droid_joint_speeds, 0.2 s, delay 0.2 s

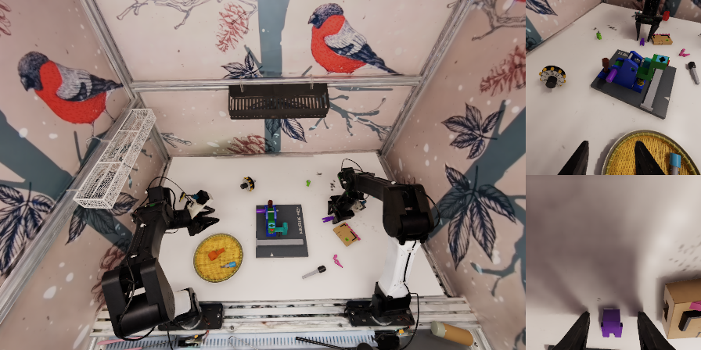R joints 5 118 78 -51 -15 81, 356 -230 14, -6 25 -97, -97 -24 0, 39. L joints 16 76 52 -51 58 72, 278 238 186, 37 -77 -51, -90 -44 1, 40. Camera -119 63 883, 64 0 -77, -2 -100 -1

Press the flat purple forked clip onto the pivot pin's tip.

[0.00, 0.00, 0.00, -0.01, 0.01, 0.00, 1.00, 0.00, 0.00, 0.00, 0.00, 0.00, 0.00, 0.54]
